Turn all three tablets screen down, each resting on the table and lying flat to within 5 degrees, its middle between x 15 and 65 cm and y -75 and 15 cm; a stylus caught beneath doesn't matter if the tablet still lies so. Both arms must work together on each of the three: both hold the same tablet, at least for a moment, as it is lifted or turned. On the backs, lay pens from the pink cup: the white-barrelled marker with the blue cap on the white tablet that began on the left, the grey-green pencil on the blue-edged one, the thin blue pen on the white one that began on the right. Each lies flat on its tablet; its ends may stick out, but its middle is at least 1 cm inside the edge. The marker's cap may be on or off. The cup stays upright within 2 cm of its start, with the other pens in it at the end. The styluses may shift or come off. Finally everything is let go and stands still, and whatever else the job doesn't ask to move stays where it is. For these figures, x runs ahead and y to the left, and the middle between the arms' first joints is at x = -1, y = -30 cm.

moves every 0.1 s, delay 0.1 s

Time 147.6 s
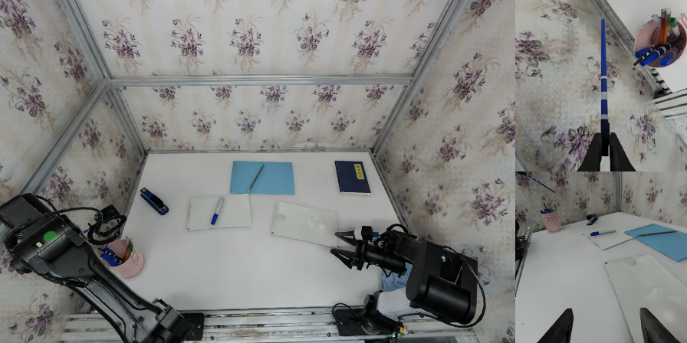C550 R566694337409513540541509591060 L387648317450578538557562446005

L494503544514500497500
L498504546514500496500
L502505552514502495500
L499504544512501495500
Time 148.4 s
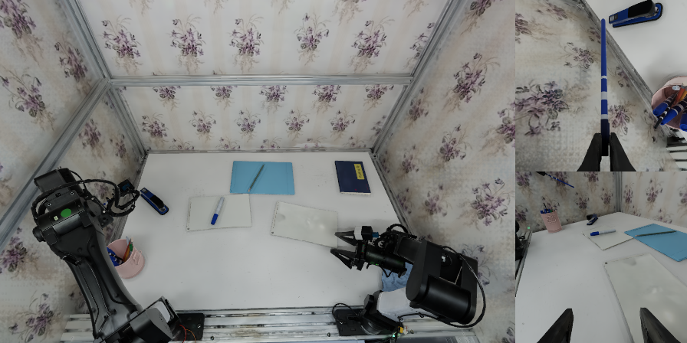C550 R566694337409513540541509591060 L393651343462574555558566452005

L510505541512500494500
L514505542512500493500
L519506546512501492500
L514506540510501493500
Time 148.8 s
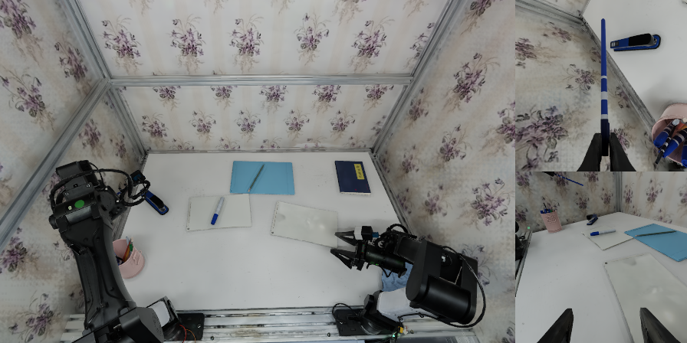C550 R566694337409513540541509591060 L400653353469572562560565454005

L515506537510500493500
L519505537510500492500
L525506541511501491500
L520506536509501492500
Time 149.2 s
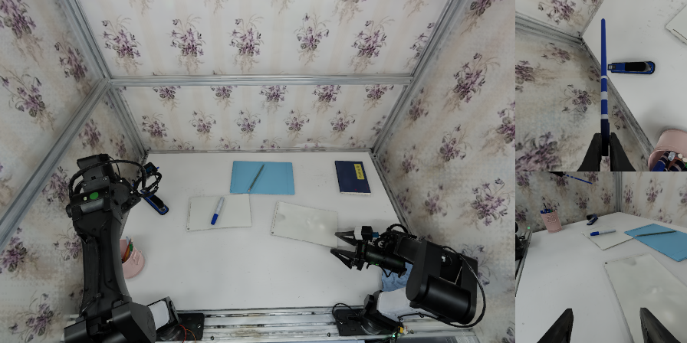C550 R566694337409513540541509591060 L408655363477571567563563455005

L520507533509500492500
L524506533509500491500
L530507535510501490500
L525506531509501492500
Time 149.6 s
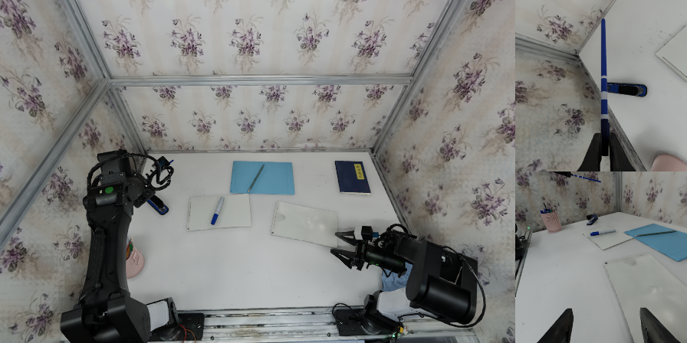C550 R566694337409513540541509591060 L417657370484569570566561455005

L525507529508500491500
L528506529508501490500
L534507531508501489500
L529507527507501491500
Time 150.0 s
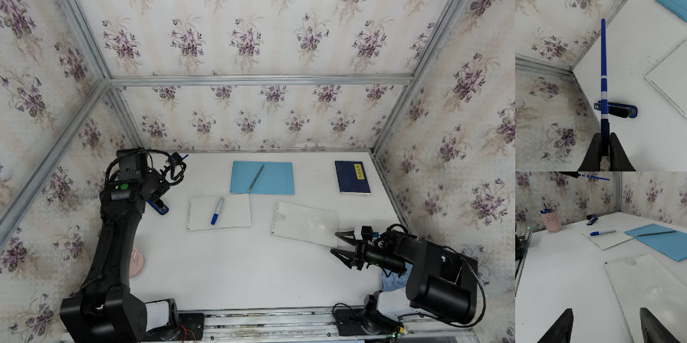C550 R566694337409513540541509591060 L426659376491568573568558455005

L530508524506501490500
L532509522506501490500
L537510523505501489500
L532510520505501490500
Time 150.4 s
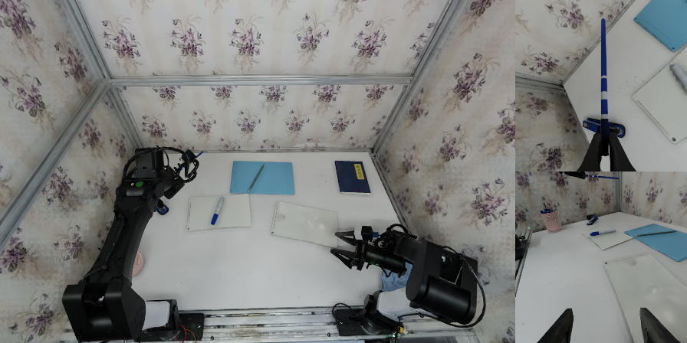C550 R566694337409513540541509591060 L437662380500567575570553453005

L531511518504500490500
L533512516503500490500
L538514516503501489500
L533513514503501490500
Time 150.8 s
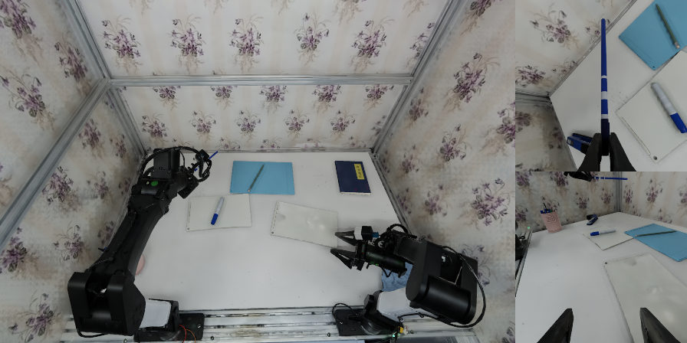C550 R566694337409513540541509591060 L451665383509567574572547449005

L532514511502501490500
L534513510502501490500
L541515510501502489500
L535515509501501491500
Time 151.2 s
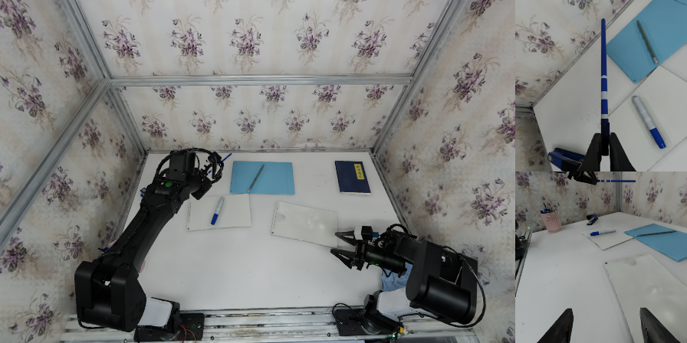C550 R566694337409513540541509591060 L462669383517567572573541446005

L534516507500500490500
L535516504500500490500
L539517503500501489500
L533515503500501491500
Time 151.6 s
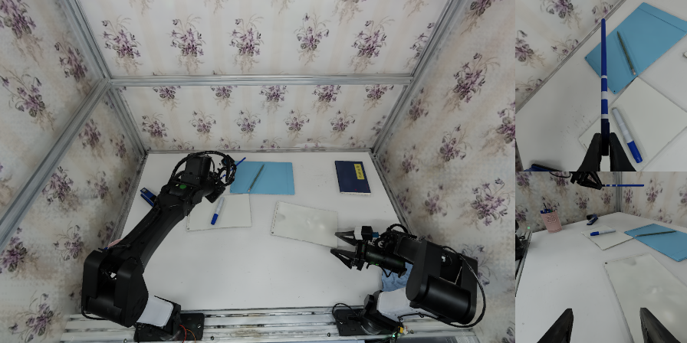C550 R566694337409513540541509591060 L474674382524568569574534441005

L532515502500500491500
L535515500499501490500
L540518497499501490500
L534517499499501491500
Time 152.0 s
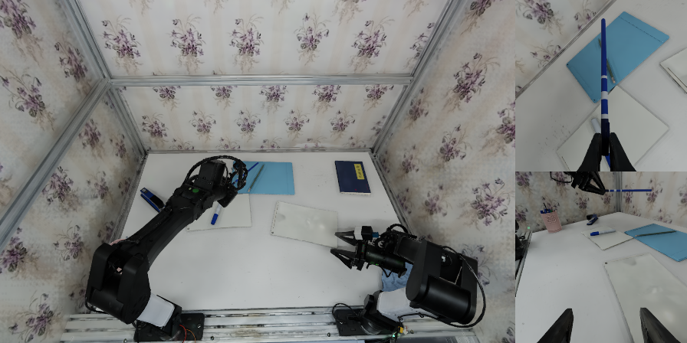C550 R566694337409513540541509591060 L485678380530569566573528438005

L533517497498501491500
L533516495498500491500
L538518492498501490500
L533517493498501491500
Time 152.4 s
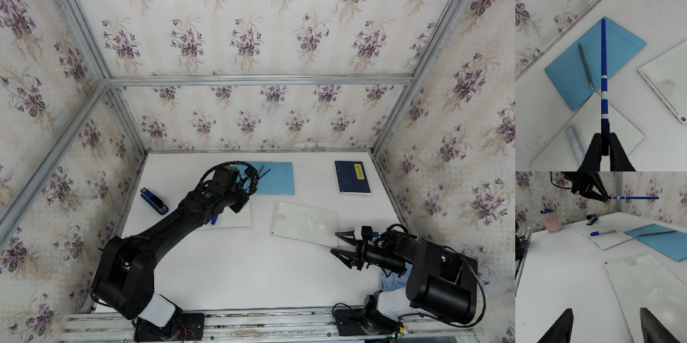C550 R566694337409513540541509591060 L495682375537569562572521434005

L532517492498501492500
L533516491498501491500
L537518487497501491500
L532517490497501492500
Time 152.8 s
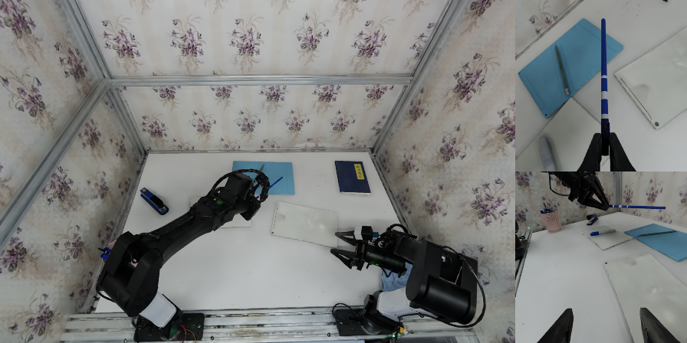C550 R566694337409513540541509591060 L506687370542570557570514430005

L531518490497501492500
L531520490498501492500
L535523487497501492500
L531520489498501493500
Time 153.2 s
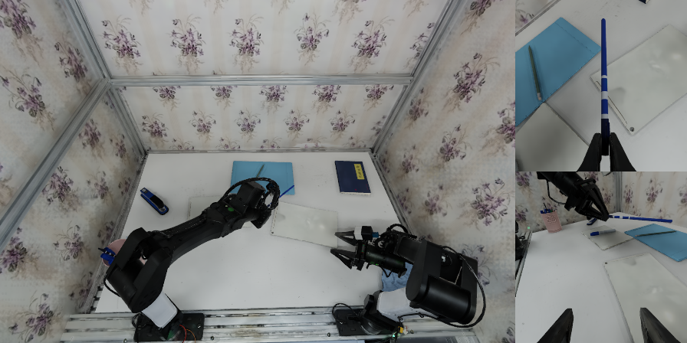C550 R566694337409513540541509591060 L515692364547571552568508427005

L530522492498501493500
L529525495499501493500
L532531495499501493500
L527528497499501493500
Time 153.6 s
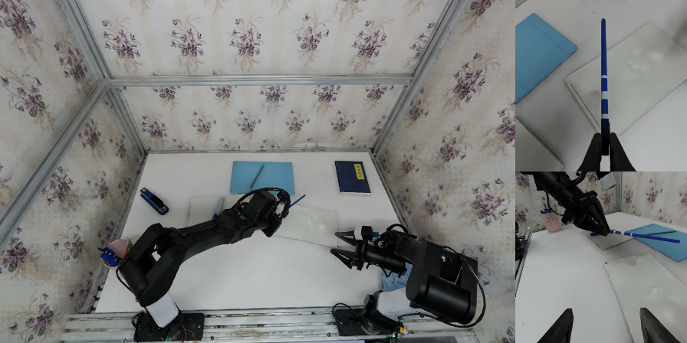C550 R566694337409513540541509591060 L523698360551571549566504425005

L524529499500500494500
L519526504501500494500
L517528505501499494500
L513526504501499495500
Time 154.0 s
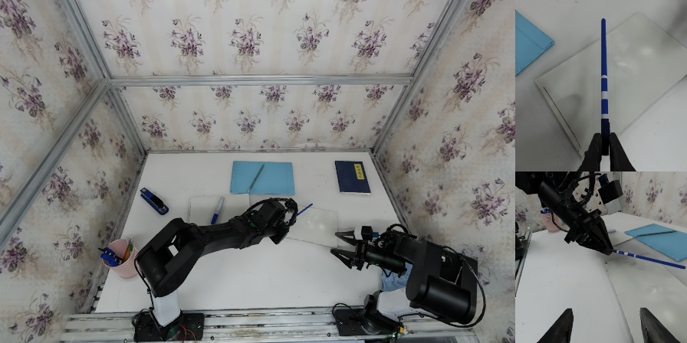C550 R566694337409513540541509591060 L530708358553572545564501423005

L509522503501499495500
L506517503502499496500
L504515503501499496500
L503515503501499497500
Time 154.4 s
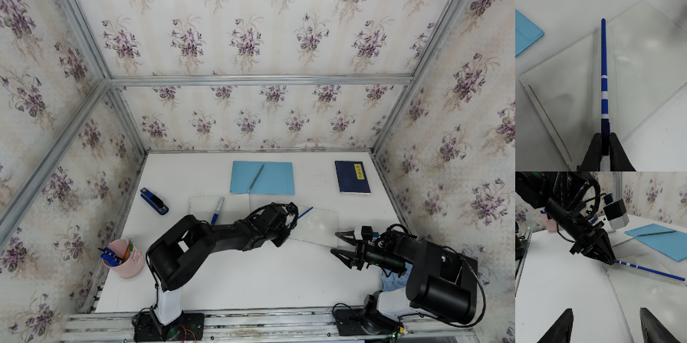C550 R566694337409513540541509591060 L532714359553572545564501423005

L502513502501499497500
L501513501
L499513500500499498500
L499514500
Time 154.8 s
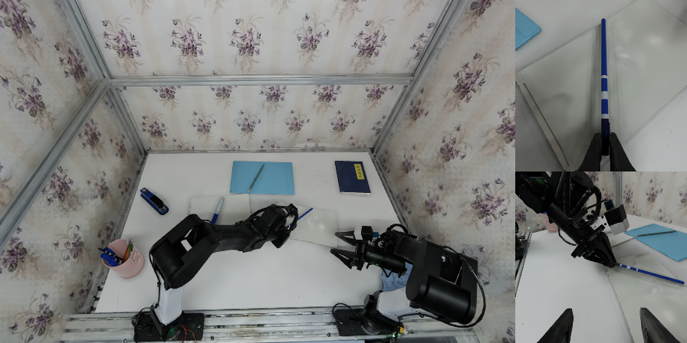C550 R566694337409513540541509591060 L531716359553572545564501423005

L499515500
L499513500
L500511500
L501508501
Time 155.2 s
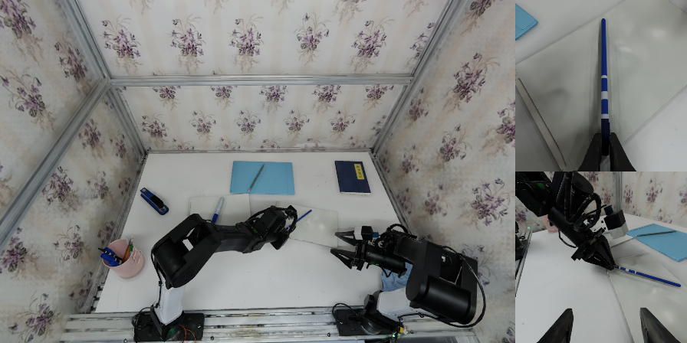C550 R566694337409513540541509591060 L531718358553572545564501423005

L501507501
L501507501
L500508501
L500507501
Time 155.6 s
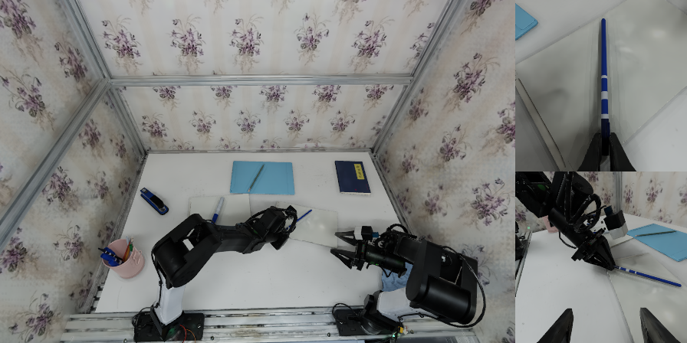C550 R566694337409513540541509591060 L531718358553571545565500424005

L500504501
L500502500
hold
hold
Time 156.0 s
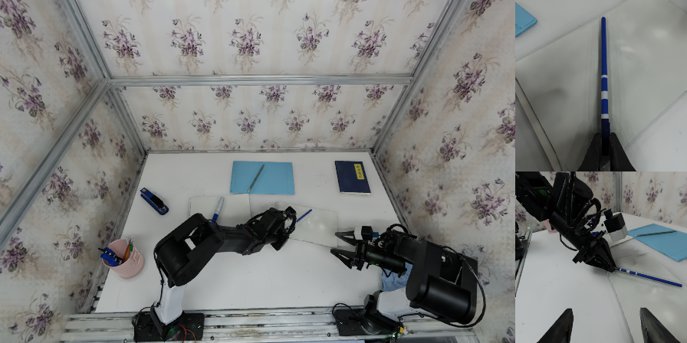C550 R566694337409513540541509591060 L531719358554570546565500424005

hold
L500501499499500501517
L500501499499500501517
L500500499499500501510
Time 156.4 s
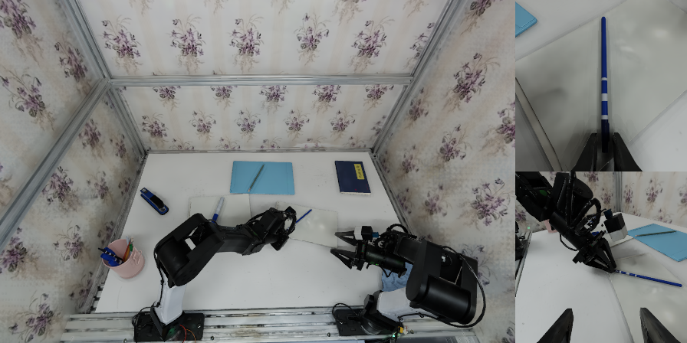C550 R566694337409513540541509591060 L531720358554570546565500424021

hold
hold
L501498501
L494489496499500502500
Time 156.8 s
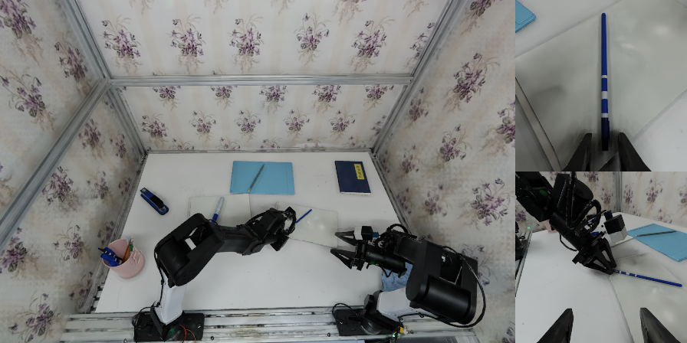C550 R566694337409513540541509591060 L531720358554571546565499424021

L488479490497500504500
L485466488497500504500
L487453489
L491452493
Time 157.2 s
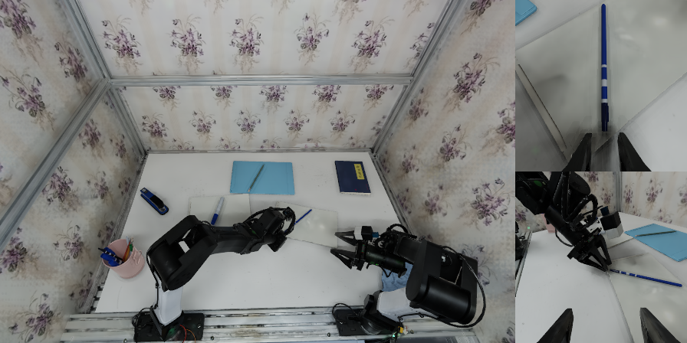C550 R566694337409513540541509591060 L528716355550575543565500424021

L494456495
L492453493500501501500
L489445490499501502500
L487432488500501500500
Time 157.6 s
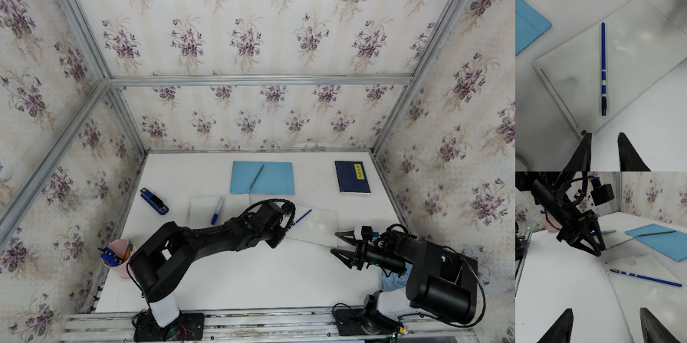C550 R566694337409513540541509591060 L525703353549576542565500424021

L486425487502501498500
L488435488503501496500
L491446491504501496500
L494468494503500497500
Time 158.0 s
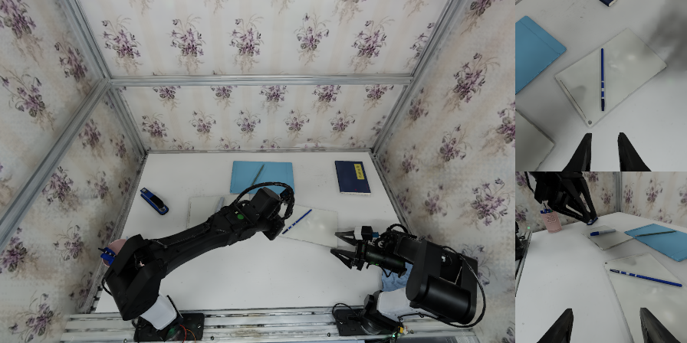C550 R566694337409513540541509591060 L523682351553573544565499424021

L496481497
L498487499
L499486500502500498500
L500485500503500497500
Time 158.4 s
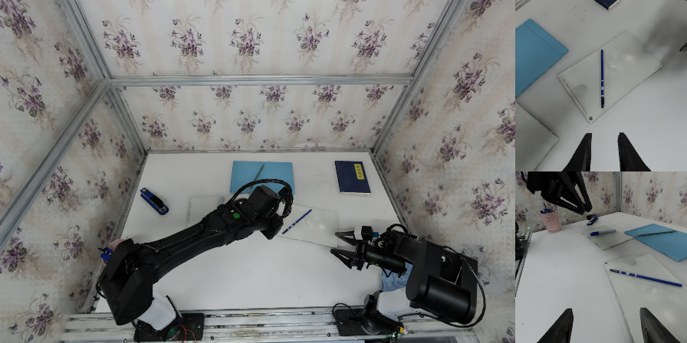C550 R566694337409513540541509591060 L522681350552574544565499424021

L501484501503500497500
L501484501503500497500
L501487502503500497500
L501493501
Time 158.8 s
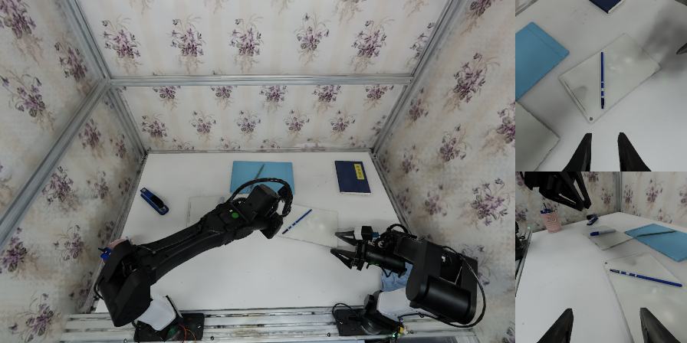C550 R566694337409513540541509591060 L522678350553572545565499424021

hold
hold
hold
hold
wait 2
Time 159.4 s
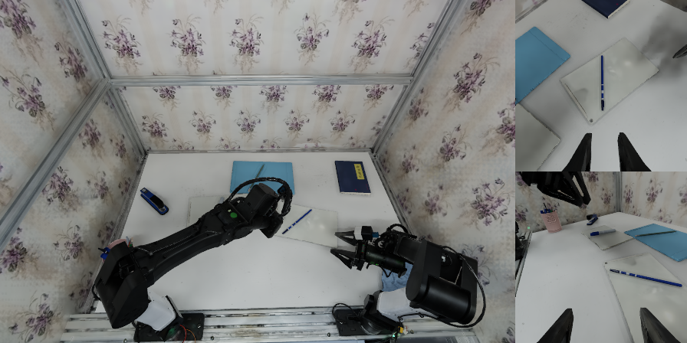C550 R566694337409513540541509591060 L522677350554571545565499424021

hold
hold
L500502500
L499503500
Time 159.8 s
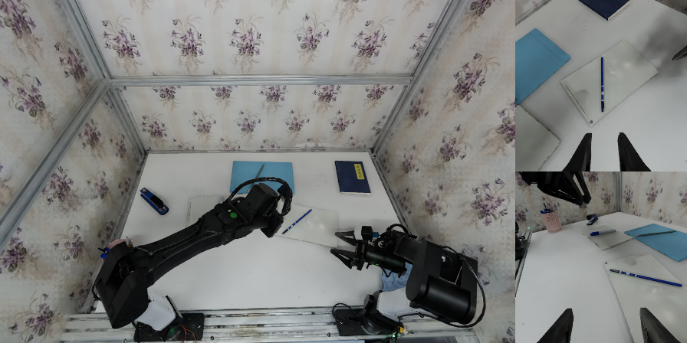C550 R566694337409513540541509591060 L522676350554570546565499424021

L499503500
L500502500
L500503499
L499503499
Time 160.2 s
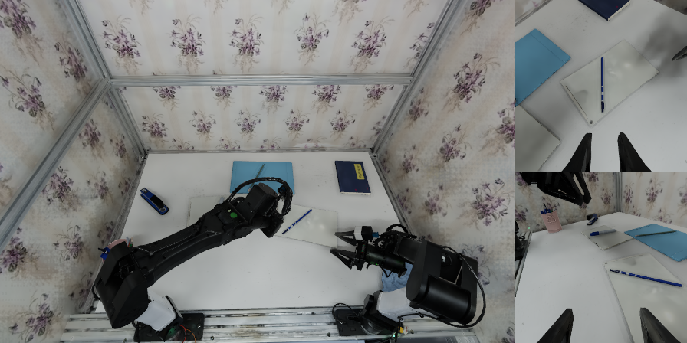C550 R566694337409513540541509591060 L522676350554570546565499424021

L499503500
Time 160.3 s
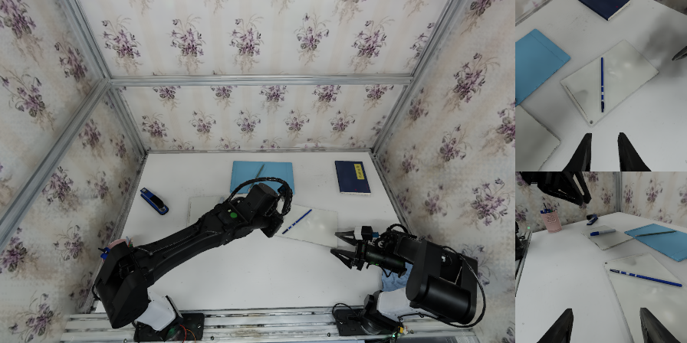C550 R566694337409513540541509591060 L522676350554570546565499424021

done
